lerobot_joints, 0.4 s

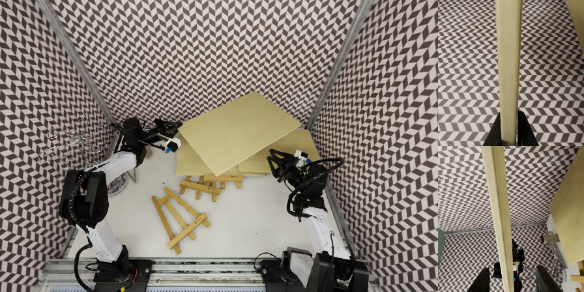R joints -11 61 28 32 -46 95, 340 -248 270, 82 57 -2, -8 7 -99, 39. L joints -7 105 71 35 53 90, 483 114 289, 50 -87 -1, -1 0 -100, 9. Camera -110 -59 881, 63 1 -78, 0 -100 -1
{"right_j1.pos": -11.5, "right_j2.pos": 61.4, "right_j3.pos": 28.2, "right_j4.pos": 32.3, "right_j5.pos": -46.5, "right_j6.pos": 95.0, "right_grip.pos": 42, "left_j1.pos": -6.9, "left_j2.pos": 105.1, "left_j3.pos": 70.8, "left_j4.pos": 34.7, "left_j5.pos": 53.4, "left_j6.pos": 90.4, "left_grip.pos": 9}

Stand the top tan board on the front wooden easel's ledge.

{"right_j1.pos": -11.8, "right_j2.pos": 61.8, "right_j3.pos": 28.9, "right_j4.pos": 33.9, "right_j5.pos": -47.8, "right_j6.pos": 94.3, "right_grip.pos": 43, "left_j1.pos": -6.9, "left_j2.pos": 105.1, "left_j3.pos": 70.8, "left_j4.pos": 34.7, "left_j5.pos": 53.4, "left_j6.pos": 90.4, "left_grip.pos": 0}
